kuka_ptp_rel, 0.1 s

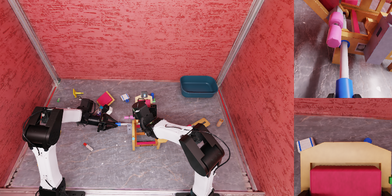R joints 41 105 63 9 32 19, 430 -52 131, 89 6 -46, 8 -100 2, 70. L joints -6 118 63 -16 70 55, 355 103 57, 0 -95 -32, -97 -8 23, 18. Camera -117 -55 872, 63 -1 -78, 1 -100 2

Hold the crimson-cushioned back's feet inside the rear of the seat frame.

R: GRIP(59.0)
L: GRIP(13.5)
